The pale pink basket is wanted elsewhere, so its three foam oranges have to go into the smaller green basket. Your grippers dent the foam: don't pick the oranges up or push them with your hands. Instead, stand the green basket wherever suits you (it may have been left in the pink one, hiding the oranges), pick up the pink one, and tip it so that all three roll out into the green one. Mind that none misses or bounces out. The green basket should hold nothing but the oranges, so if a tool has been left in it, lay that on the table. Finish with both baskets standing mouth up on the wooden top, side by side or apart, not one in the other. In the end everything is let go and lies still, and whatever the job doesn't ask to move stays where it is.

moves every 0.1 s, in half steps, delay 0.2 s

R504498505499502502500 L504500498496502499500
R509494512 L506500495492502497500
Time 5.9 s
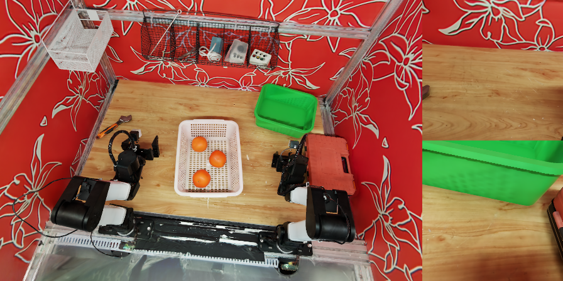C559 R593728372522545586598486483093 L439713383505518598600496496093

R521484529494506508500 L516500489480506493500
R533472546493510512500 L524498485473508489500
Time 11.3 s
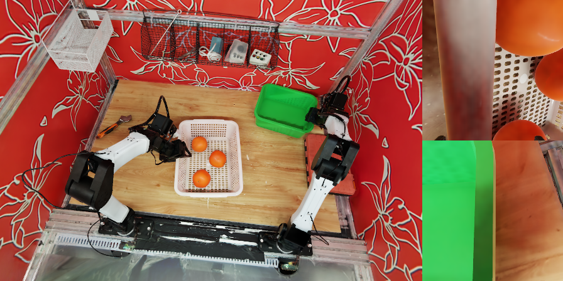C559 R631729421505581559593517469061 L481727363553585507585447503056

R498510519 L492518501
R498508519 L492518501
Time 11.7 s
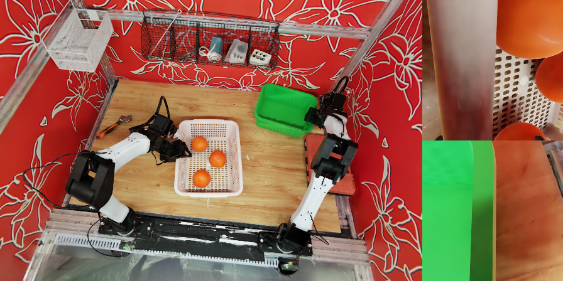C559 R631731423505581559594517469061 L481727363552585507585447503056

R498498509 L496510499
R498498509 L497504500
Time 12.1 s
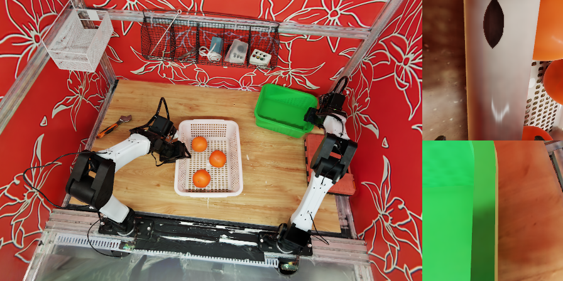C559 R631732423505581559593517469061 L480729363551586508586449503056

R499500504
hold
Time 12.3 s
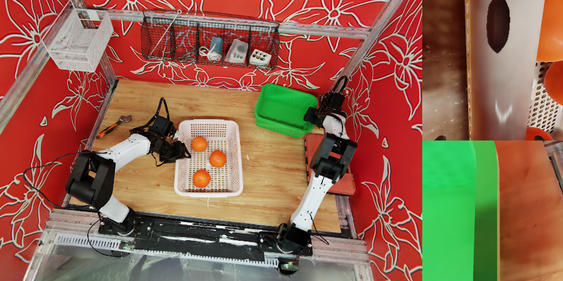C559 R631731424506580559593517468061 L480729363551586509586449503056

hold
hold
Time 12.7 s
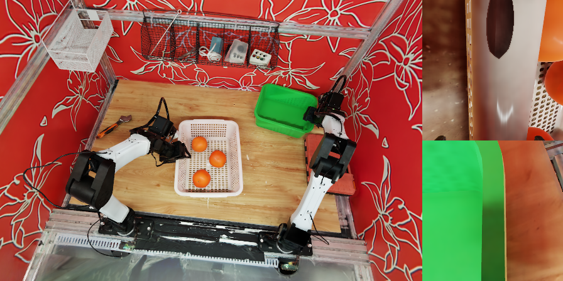C559 R631731424507580560593516468061 L480729363551586509586449503056

R501502498500500500460 L500500500498500499460
R501500498500500500460 L501500498498500499460
R501502498500500500460 L501500498500500500463
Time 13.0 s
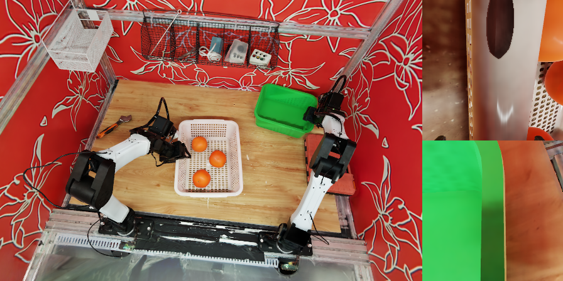C559 R631731424507580560593516468044 L480729363551586509586449503038

R500502497499500502478 L501500498500500500483
R500504497497500500489 L504494501500500497492
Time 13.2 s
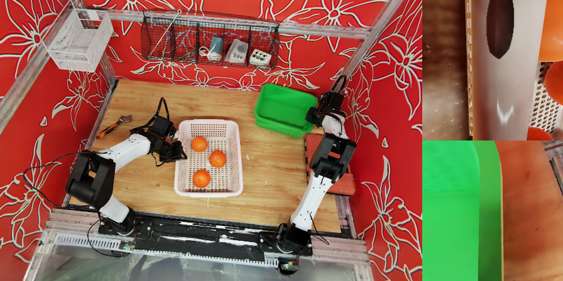C559 R631731425506579560593517468012 L480730363549587509587451503009

R499514489494500501494 L506492502501500496492
R497514490494500501494 L506492502501500496492
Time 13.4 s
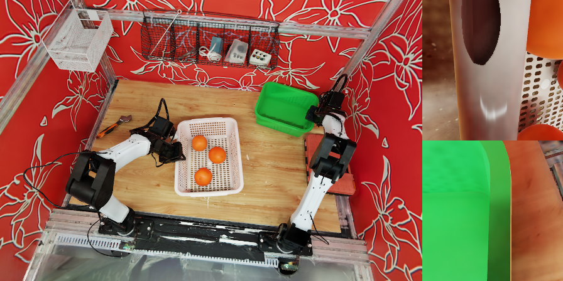C559 R631730425507578562593517468007 L480730363549587508587450504009

R499514489494500501494 L506494502
R497512490 L508490503
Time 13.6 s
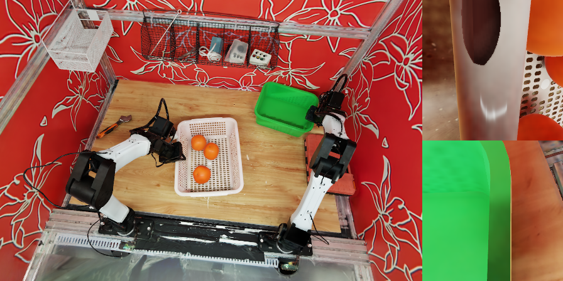C559 R631730425507578562593517468007 L480730363549587508587450504009

R497512490 L509486504502502494492
R497512490 L514468508504502491492
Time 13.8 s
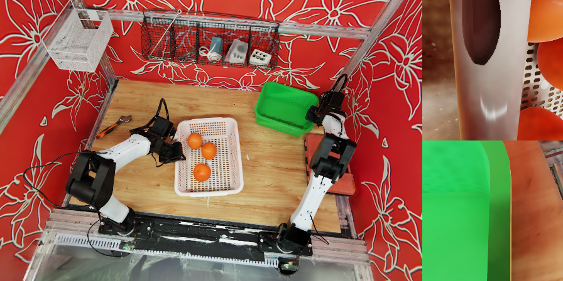C559 R631730425507578562593517468007 L480730363549587508587450504009

R497512490 L519450512508502486492
R496506492 L524426518511504486492
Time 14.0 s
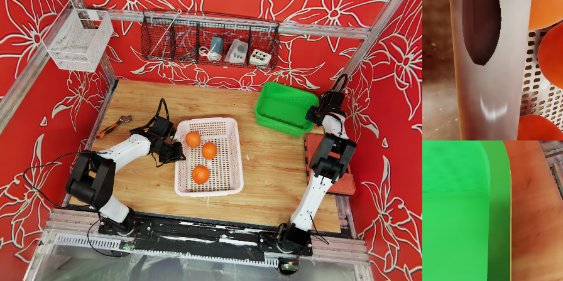C559 R631730425507578562593517468007 L480730363549587508587450504009

R496500495 L527402523515504484492
R490482497499500502494 L530380533525504484492
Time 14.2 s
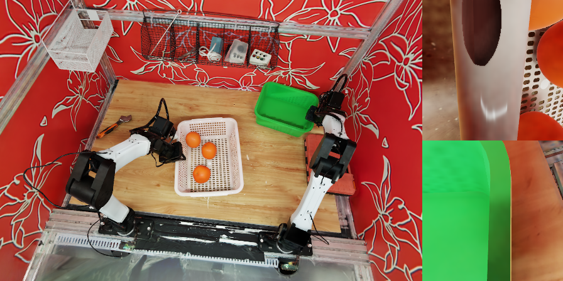C559 R631730425507578562593517468007 L480729362549587508587451504009

R481462498502498501494 L532370537531504483492
R459448494 L531370539535506487492
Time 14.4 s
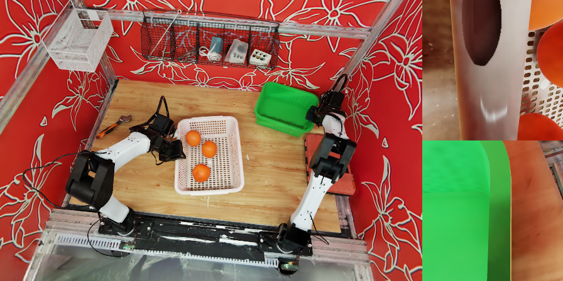C559 R631730425507579561593518467007 L481724365550586510586450503009

R437436490 L528376542536504490492
R419432478506494499494 L524382544539504492492
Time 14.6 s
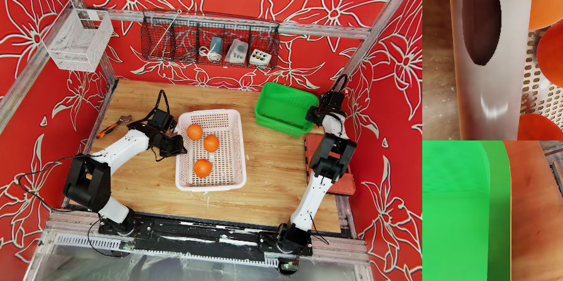C559 R630730424506580560593518467007 L483717367552584514585447499009

R411430472508490499494 L522382547543502493492
R423430459513490500494 L521378549545502494492
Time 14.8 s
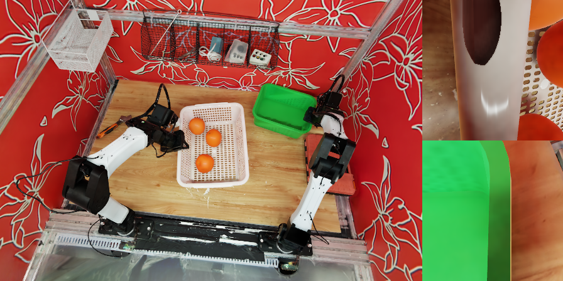C559 R625730422506582558593516467007 L485711369553583518584446496009

R438430455517492498494 L520372553549502495492
R451430452520492497494 L520366556550504493492
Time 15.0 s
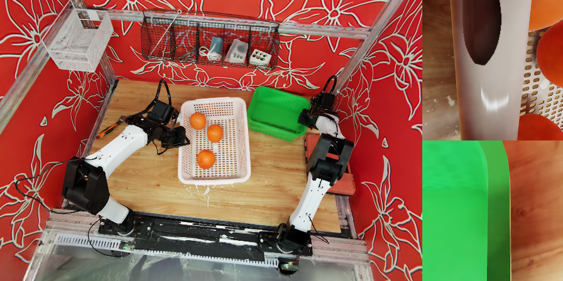C559 R617730416504583555594516469007 L486706372553582522585447493009

R455430453521490499494 L520366556553502493492
R455430453522488497494 L519366555553502493492
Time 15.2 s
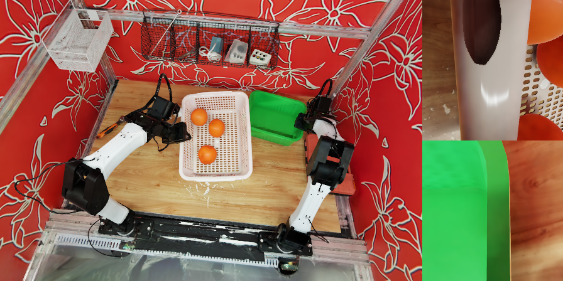C559 R613730410503584554594516470007 L487700375553580528585448488009

R454430455524488498494 L520368553552502495492
R453430456524486498494 L517362556552502497492
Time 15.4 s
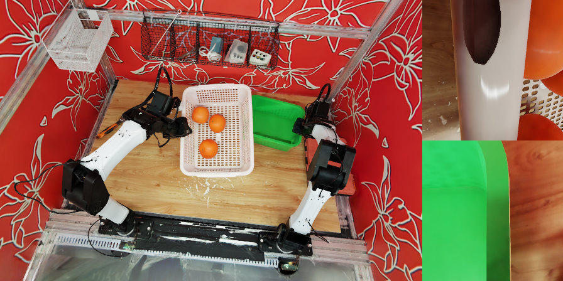C559 R610730403502585553594516471007 L488694378553577534584449484009

R452430458526486499494 L517362561551502499492
R449430461526486499494 L513370563549502502492
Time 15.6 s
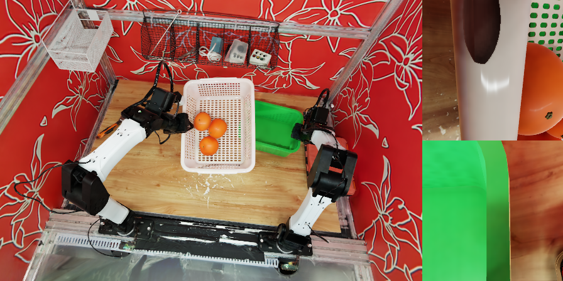C559 R607730396501585553595515473007 L489687381554574540584451478009

R446432461526486499494 L511382564546500505492
R444432465527486501494 L509388560544500506492
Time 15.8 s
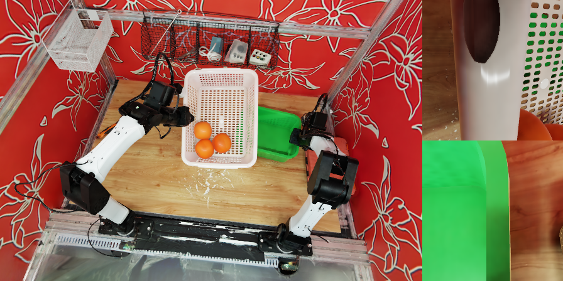C559 R603730389500585552596515475007 L490679385554571546584454472009

R443432466527488501494 L510388556545500504492
R442434468527488501494 L508400546540500500492
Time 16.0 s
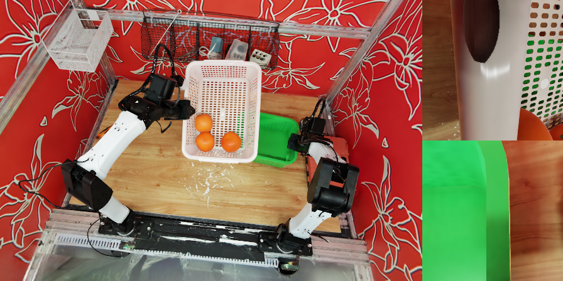C559 R599730383499585552596515478007 L491674389552569550585458469009

R442434471529490502494 L506410538535498497492
R442434471529492502494 L504426528529498495492
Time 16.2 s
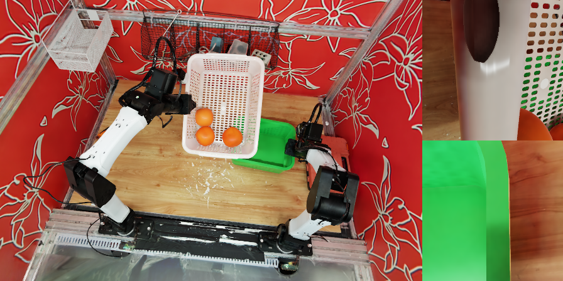C559 R595729376497585552597515481007 L492670392551567554586462466009

R442436471529492502494 L503436522525498494492
R439438474528494503494 L505442519523498493492
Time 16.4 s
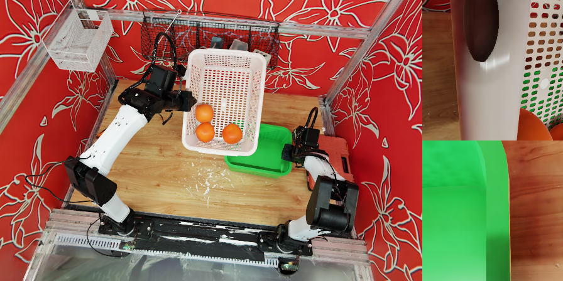C559 R590729371496585552598514484007 L492668393551566555586463464009

R439442471525496507494 L504440521522496491492
R437446467522498507494 L504440521522496491492
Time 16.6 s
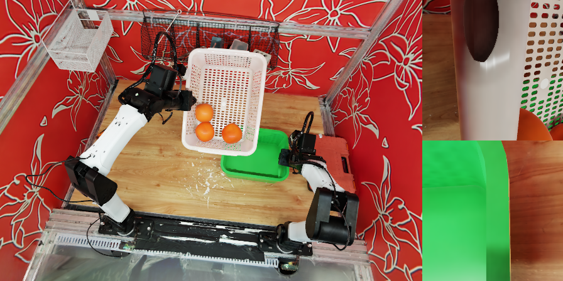C559 R586728366495584554598513488007 L492668393551566555586464464009

R437450464521500509494 L505440519522496491492
R435454463520500510494 L505444516520498490492
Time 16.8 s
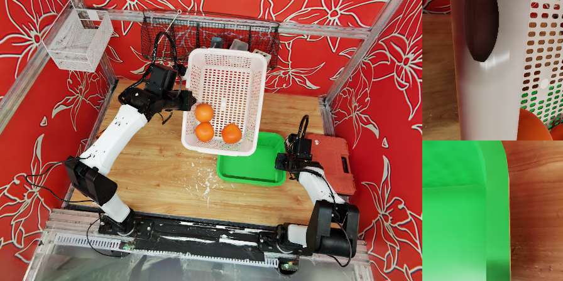C559 R581727361494583555599513490007 L492667393551566556586464464009

R436456461518502509494 L506454515516498492492
R440462464517504511494 L506466512513498493492
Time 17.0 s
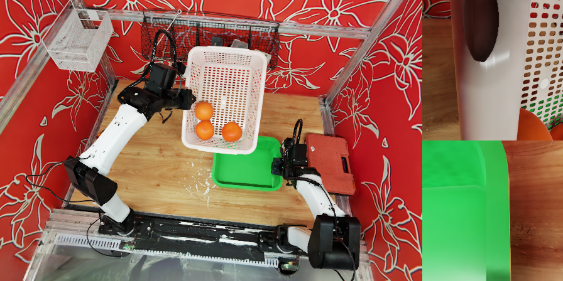C559 R576726356493583555599513493007 L492665394551564558586465463009

R448466470517506511494 L504474508511498496492
R461470482516508512494 L502486504507500498492
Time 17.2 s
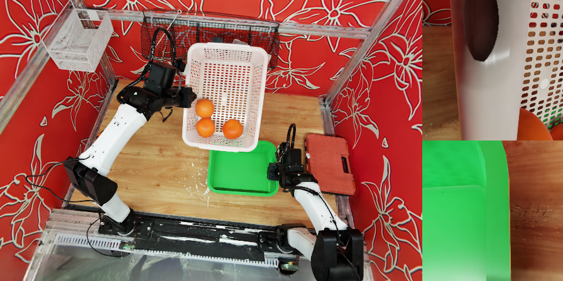C559 R571726351492583556599512495007 L492662395551561560586465462009

R472478494516510512494 L500492500
R479482504516508512494 L498496499
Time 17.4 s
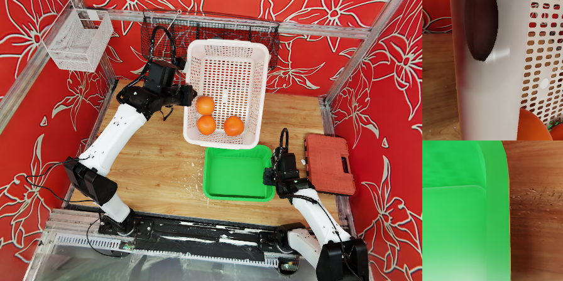C559 R567727346492583555599512496007 L493661396552559562585465462009

R484484508517508511494 L497498498
R486482512518506506494
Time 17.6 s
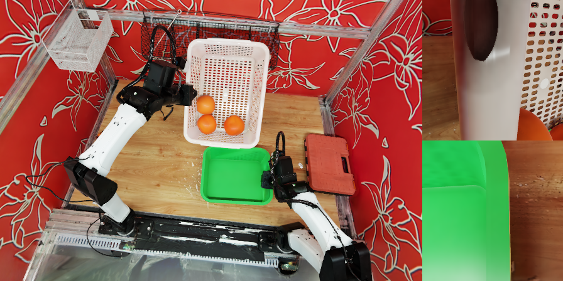C559 R566728344491584554599514494007 L493661396552559562585465462009

R486482515519504505494 L497498498
R491478518518502503494
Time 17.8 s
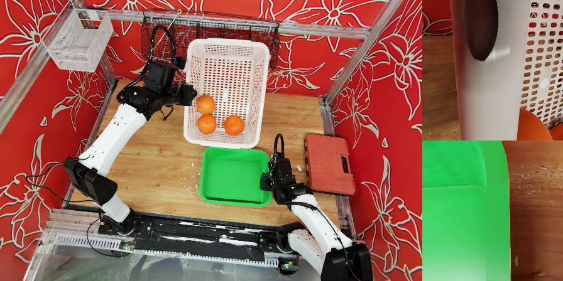C559 R565730343491583554599516493007 L493661396552559562585465461009

R497482518516502502494
R499488514512502501494
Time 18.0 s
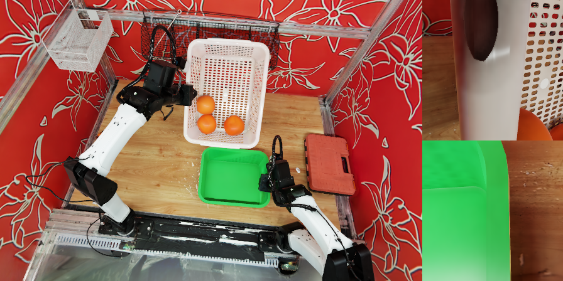C559 R564730343490583556599516493007 L493661396552559562585465461009

R500492513510502500494
R500492510510502500494
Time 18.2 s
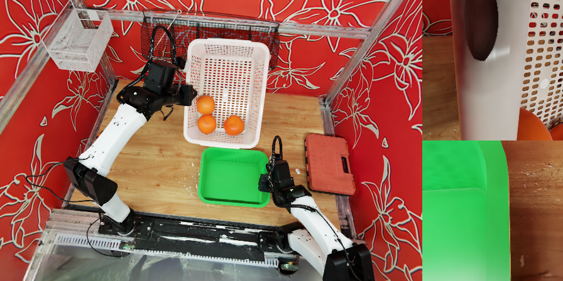C559 R564730343490582556598516493007 L493661396552559562585465461009

R500492510510502500494
R501492508510502500494
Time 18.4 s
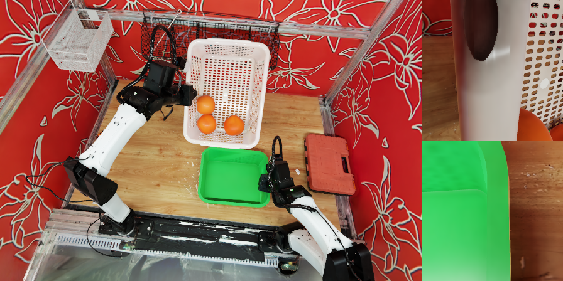C559 R564730344490582557598516493007 L493661396552559562585465461009

R500492507507502500494
R500492507507502500494
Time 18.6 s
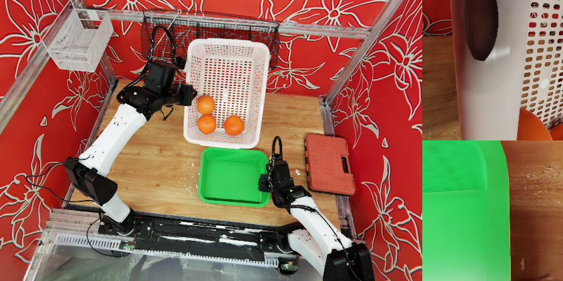C559 R564730344490581557598516494007 L493661396552559562585465461009

R500490507507502500494
R500490507507502500494
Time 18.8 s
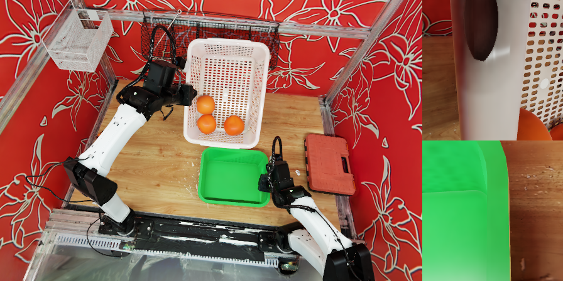C559 R564730344490581557598516494007 L493660396552559562585465461009

R500490507507502500494
R500492507507502500494
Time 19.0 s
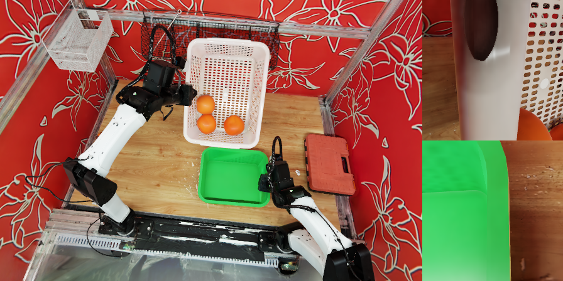C559 R564730344490581557598516494007 L492660395552558562585465461009

R500492507507502500494
R501492508507502500494
R501492508507502500494
R500492507507502500494
R500492507507502500494
R500492507507502500494
R500492507507502500494
R500492507507502500494
R501492508507502500540
R500492507507502500540
R498490509506502502540
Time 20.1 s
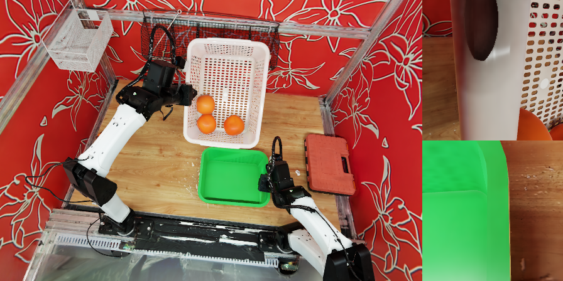C559 R564731344491581557599515493017 L492660395552558562585465461009

R493478515509500504516
R495480514509500504510
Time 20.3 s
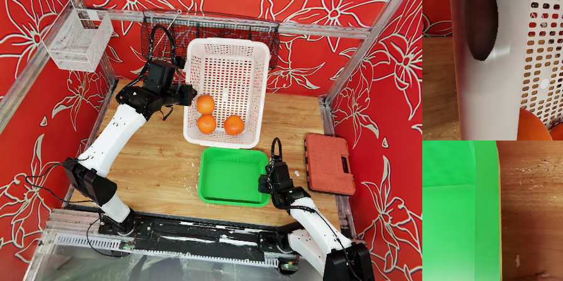C559 R565732343492582557599514493050 L492660395552558562585465461009

R495480514509500504500
R496482512506500505500
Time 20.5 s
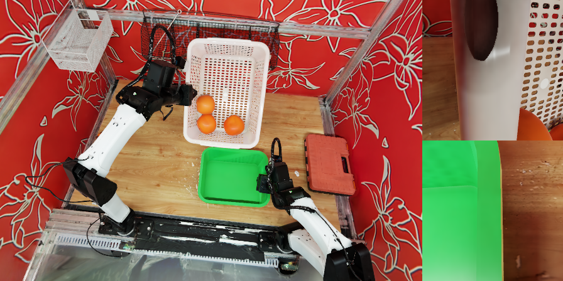C559 R565732343492582557599514493060 L493660395552558562585465461009

R496488509
R495490506
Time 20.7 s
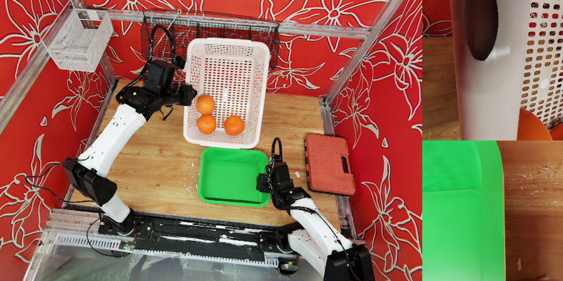C559 R565730344492580559599515493060 L493660395552559562585465461009

R496484499
R498480493
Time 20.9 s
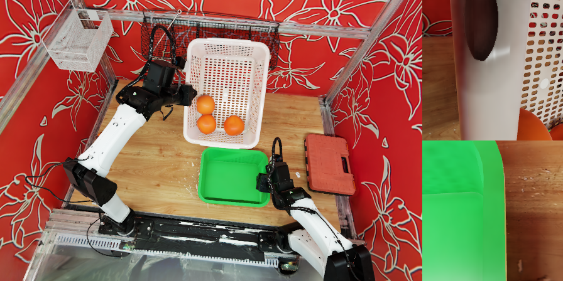C559 R565730344492580559599515493060 L493660395552559562585465461009

R501466476 L506506499501500498492
R504456458 L512510501503498500492
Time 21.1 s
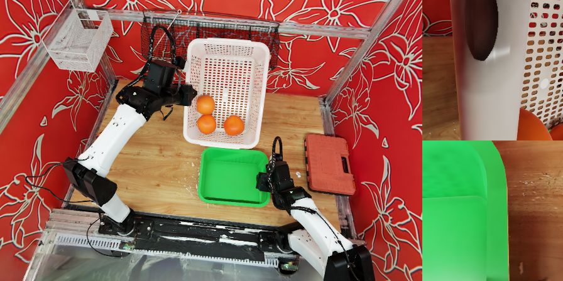C559 R564728345491579561599516494060 L492660395552559562585465461009

R511448446493500500500 L527522501512496501492
R516450437490500497500 L542526502520494500492
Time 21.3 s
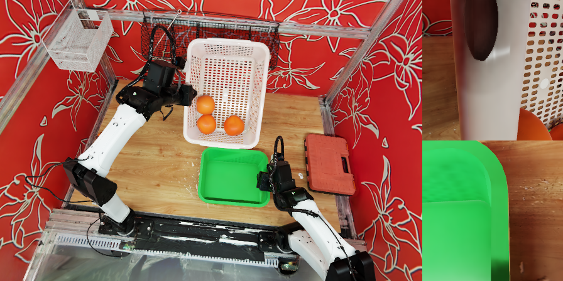C559 R565723344491577563598517494060 L493661395552559561585465461009

R533462444485500496500 L554530506530492500492
R548474454484500495500 L556522515537488498492
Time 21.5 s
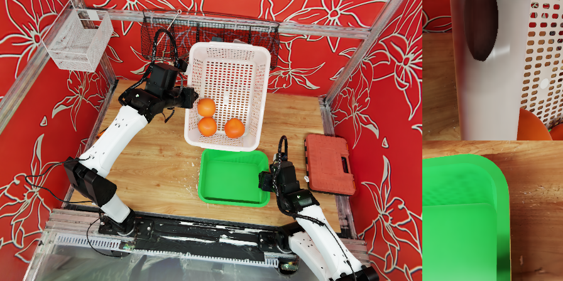C559 R565716341490575565598518495060 L496666393552560561585467460009

R562480469484500495500 L551510526539484495492
R555488477484494495500 L541494532540482493492
